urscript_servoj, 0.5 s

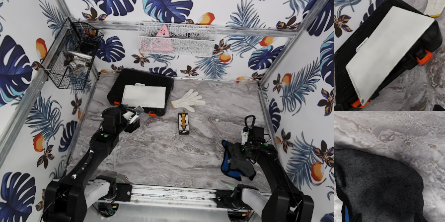R joints -7 66 35 -41 0 0, 227 -335 62, 30 -5 -95, -13 -99 1, 51. L joints -9 63 36 -3 7 44, 348 231 183, 82 -25 -51, -53 -64 -55, 90. Camera -90 38 944, 52 2 -85, 6 -100 1
servoj([-0.1229, 1.1489, 0.6122, -0.7122, 0.0079, -0.0037]) # right
rq_move(115) # right
servoj([-0.1637, 1.1081, 0.6357, -0.0609, 0.1238, 0.7599]) # left
rq_move(9) # left

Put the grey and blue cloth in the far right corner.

servoj([-0.1266, 1.1611, 0.5811, -0.6752, 0.0040, -0.0103]) # right
rq_move(111) # right
